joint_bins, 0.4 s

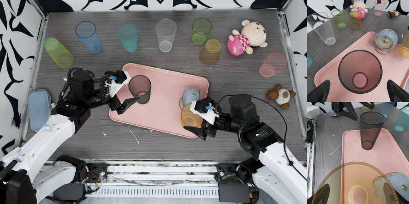R joints 25 49 23 -13 -39 -28, 187 -103 145, 29 82 -50, 94 -33 1, 81. L joints -18 70 34 -1 36 26, 287 110 154, 44 -75 -49, -87 -49 -2, 90. Camera 2 1 873, 31 3 -95, 0 -100 -3

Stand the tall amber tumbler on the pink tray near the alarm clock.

126 133 118 140 126 126 212 112 158 131 157 116 116 255
